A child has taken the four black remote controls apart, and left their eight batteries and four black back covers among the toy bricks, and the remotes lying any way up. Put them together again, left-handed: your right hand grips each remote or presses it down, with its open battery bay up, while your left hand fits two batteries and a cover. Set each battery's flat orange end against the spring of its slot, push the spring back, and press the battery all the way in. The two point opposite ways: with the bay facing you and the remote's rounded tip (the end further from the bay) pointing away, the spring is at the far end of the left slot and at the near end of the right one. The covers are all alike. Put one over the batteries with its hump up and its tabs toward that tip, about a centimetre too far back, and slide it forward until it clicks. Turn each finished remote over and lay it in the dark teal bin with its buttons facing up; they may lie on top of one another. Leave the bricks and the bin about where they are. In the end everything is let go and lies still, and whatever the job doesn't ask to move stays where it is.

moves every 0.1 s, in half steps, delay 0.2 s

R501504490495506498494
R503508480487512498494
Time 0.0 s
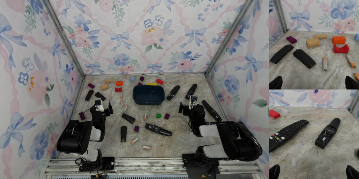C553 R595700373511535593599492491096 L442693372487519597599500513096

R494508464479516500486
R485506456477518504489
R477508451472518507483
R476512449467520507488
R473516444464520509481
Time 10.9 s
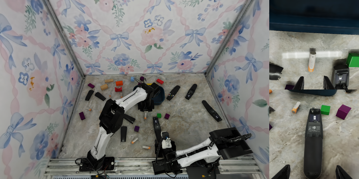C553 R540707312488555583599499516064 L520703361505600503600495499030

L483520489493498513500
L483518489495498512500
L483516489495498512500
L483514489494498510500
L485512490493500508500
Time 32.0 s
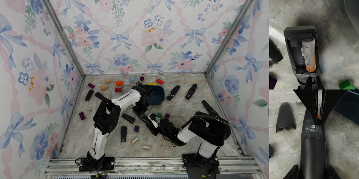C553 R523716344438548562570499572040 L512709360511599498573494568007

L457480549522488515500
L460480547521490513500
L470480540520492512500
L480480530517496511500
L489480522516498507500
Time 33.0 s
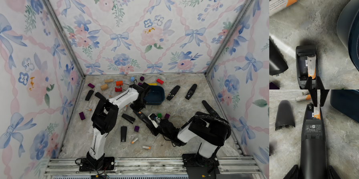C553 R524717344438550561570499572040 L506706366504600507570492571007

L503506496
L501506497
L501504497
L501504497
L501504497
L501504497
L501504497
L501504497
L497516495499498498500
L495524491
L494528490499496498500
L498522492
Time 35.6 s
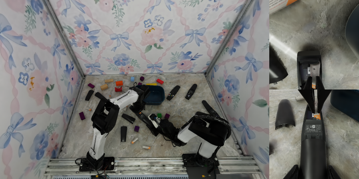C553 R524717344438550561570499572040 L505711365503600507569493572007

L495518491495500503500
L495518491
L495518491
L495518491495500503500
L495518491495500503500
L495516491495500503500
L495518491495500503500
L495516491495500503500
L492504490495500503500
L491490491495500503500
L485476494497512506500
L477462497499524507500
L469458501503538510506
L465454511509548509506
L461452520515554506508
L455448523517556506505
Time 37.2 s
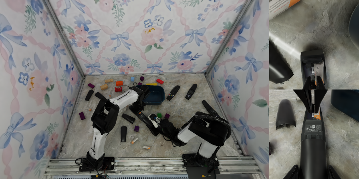C553 R524717343438550561569499572040 L504711364501600504576496565010

L456446524521558504506
L462444530522560502500
L466444533523562501506
L467446535523562501500
L468448534525562500506
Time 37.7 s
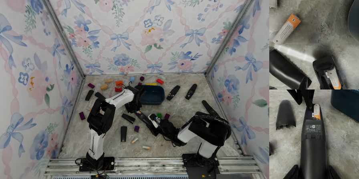C553 R524717344438550561569499572040 L496710364499600506593498538020

L468446534525562500500
L471446534525562500500
L472444536525562500500
L468446536525564500500
L465446536524560498500
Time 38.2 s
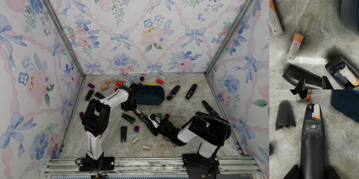C553 R524717344438550561570499572040 L490708367501599510600498504027

L474448531523548496500
L483454530520536496500
L490460528519526494500
L490464528517518493500
L488466527517514493500
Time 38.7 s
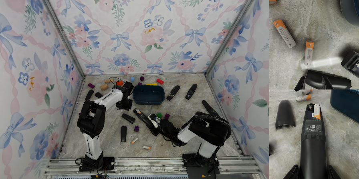C553 R524717344438549561570499572040 L483707369502599514597501476027

L490462528517512493500
L497466524517510493500
L501468522517506493500
L503472521515506494500
L505468522514504492500
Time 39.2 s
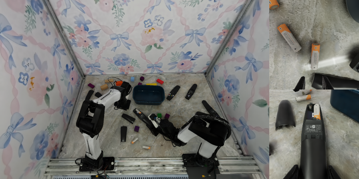C553 R524717344438549561570499572040 L480709370503599514596501472027

L505464525514504492500
L504462523514502492500
L504464520514502492500
L504464520513502495500
L504464520513502495500
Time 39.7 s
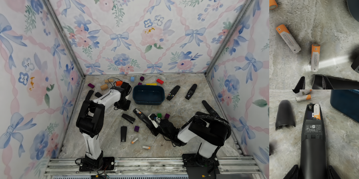C553 R524717344438549561570499572040 L480709370503599515596501471027

L504464519513502495500
L505466518510502494500
L505474513509502495500
L505488509
L502498503
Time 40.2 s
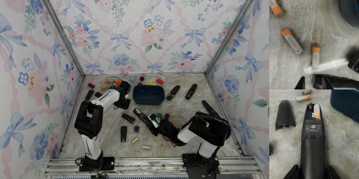C553 R524717344438549561570499572040 L480705373506598520596500470027

hold
hold
L504520503
L505534504500502500500
L504546503
L502546495
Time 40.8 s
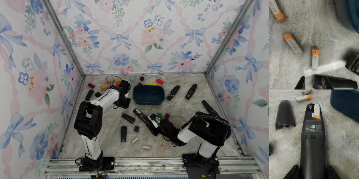C553 R524717344438549561570499572040 L481705374507597522595500470027

L499552489495502503500
L499554489493502504500
L498556488493502504500
L498554488490502503500
L498552485490502503500
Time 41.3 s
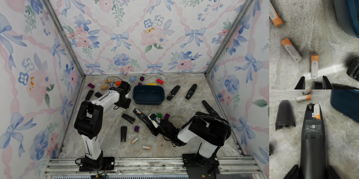C553 R524717344438549561570499572040 L481708375508597524595500469027

L498552485491502505500
L497552483491502505500
L496548484491502505500
L497540486491502505500
L497536486491502505500
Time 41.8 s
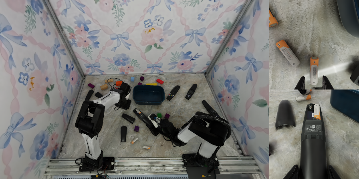C553 R524717344438549561570499572040 L482712375508597524595500468027

L496534484491502505500
L496534484491500505500
L497534483491500505500
L496530484491500505500
L498520488494500501500
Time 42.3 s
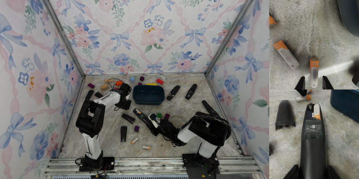C553 R524717344438549561570499572040 L482713375508597523595500468027

L500506496
hold
hold
hold
L500498500500500500473
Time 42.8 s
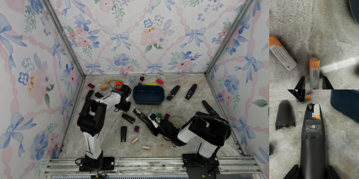C553 R524717344438550561570499572040 L481716373507598520595500468027

L500498500500500500473
L502484499500500500488
L503472496500500500488
L510458492494490494488
L516442491493478488490
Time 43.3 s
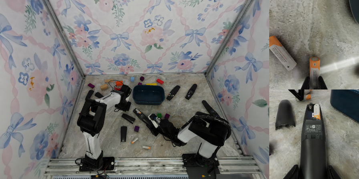C553 R524717344438550561570499572040 L481716373507598520595500468013

L526440490490466483490
L531444485488456479490
L535448481487452477490
L536452478485448477490
L536454478486446478490
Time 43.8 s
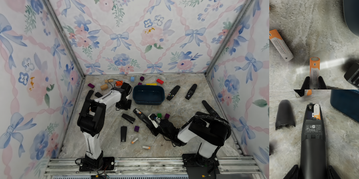C553 R524717344438550561570499572040 L484712372510598515598492483013

L538454481487444477490
L538454481487444477490
L536454482487444477490
L536454482487444477490
L535454485488444479490
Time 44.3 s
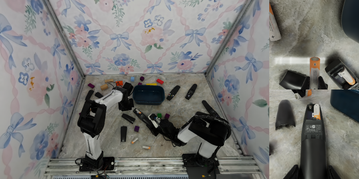C553 R524717344438550561570499572040 L489709368518598510597481515013

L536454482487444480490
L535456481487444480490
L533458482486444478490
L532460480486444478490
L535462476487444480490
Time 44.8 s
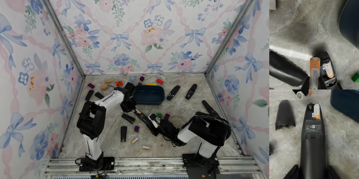C553 R524717344438550561570499572040 L496705365525596508585474547013

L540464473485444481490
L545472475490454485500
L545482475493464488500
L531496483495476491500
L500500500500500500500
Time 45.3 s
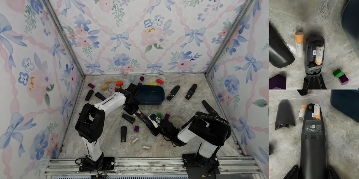C553 R524717344438550561570499572040 L503702360531595508565472571000

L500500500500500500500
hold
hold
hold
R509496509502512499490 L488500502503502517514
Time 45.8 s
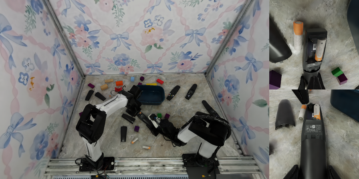C553 R524717344438550561570499572040 L505703358532594508562473574000

R519492514505524497490 L478504505506504531508
R519492514503524498490 L479502507507502528505
R510498501498518501490 L471506505507504537500
R503506494495512503490 L463506504508506544500
R499510489495508503490 L467504507508506539505
R501508493495506503490 L466504505507506537510
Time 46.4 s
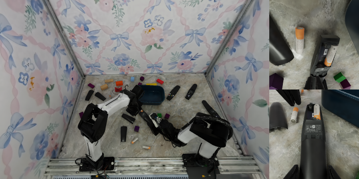C553 R526716345444549567576497565040 L504703359521597511565478572006

R503508496497506502490 L461502504507504537508
R503508498 L461500508508504539500
R503510496 L464500506508506535500
R503510496 L470502500504508537506
R503510496 L476504495501510538506
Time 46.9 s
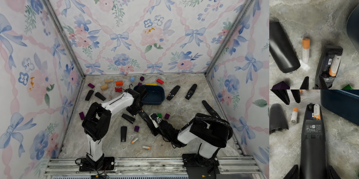C553 R526716344445548568577499563040 L501704361504599515570487570015

R503508498 L481504495500508530500
L481502495499506523500
L477498497500502516500
L480496497501502513500
L482496501500502512500
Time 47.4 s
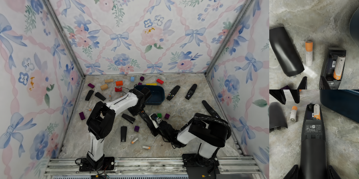C553 R526717344446549568578499562040 L500705360491598516574496567021

L484496500500502509500
L487498501500502509500
L491498500501502506500
L496500500
hold
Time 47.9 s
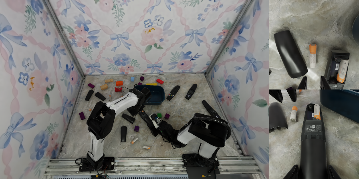C553 R526717344446549568578499562040 L498705360488598516575499567021

hold
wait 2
L502516503
L503530505
L503530505
L501536502499498498500
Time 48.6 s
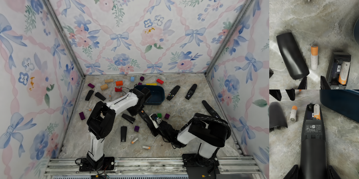C553 R526717344446549568578499562040 L498705360486598516575500566021

L501536502
L501538502
L500530500
L498526501
L498524501
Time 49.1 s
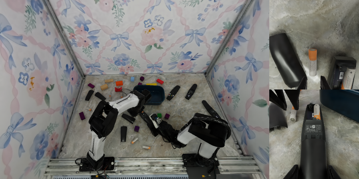C553 R526717344446549568578499562040 L498710361486598516575500566021

L497526502
L496530500
L496530500
L496524500
L495518503
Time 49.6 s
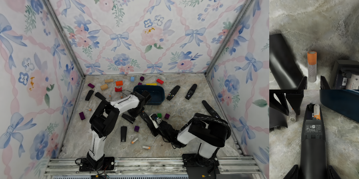C553 R526717344446549568578499562040 L498714361486598516575500566021

L497512502
L494510501
L495510498
L495510498
L495508498
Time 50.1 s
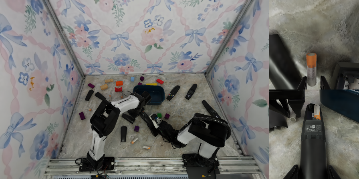C553 R526717344446549568578499562040 L498715361486598516575499566021

L498504501
hold
hold
hold
hold
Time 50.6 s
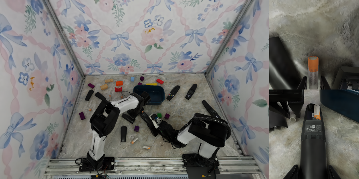C553 R526717344446549568578499562040 L497716361486598516575499567021

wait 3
L501500497497500499479
L499500498498500501479
L499500498498500501487
L499500498498500501488
L499500498498500501488
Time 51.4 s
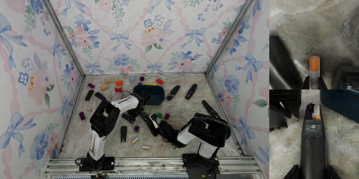C553 R526717344446549568578499562040 L498716361487598516575499567013

L503490496497500499490
L503478494496500497490
L515460490491500484490
L525446491489500472490
L536434494490500457490
L542424497492500449490
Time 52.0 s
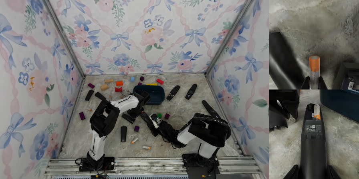C553 R526717344446549568578499562040 L498715359489599511574501567013

L550420500496502443490
L555424499497502442490
L555430504499502445490
L551434506500502447490
L546448509504500461490
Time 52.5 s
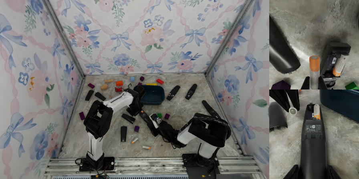C553 R526717344446549568578499562040 L504706359518598503571485569013

L543460511508500473490
L533476509511500483490
L525486509511500487490
L518494508509498491490
L516494507509498491490
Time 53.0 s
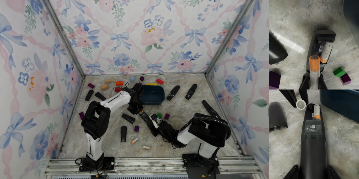C553 R526717344446549568578499562040 L508704360530595502568477569013

L516496507509498491490
L515500506507500492490
L516500505508500493490
L517502506508500493490
L515500506506500494490
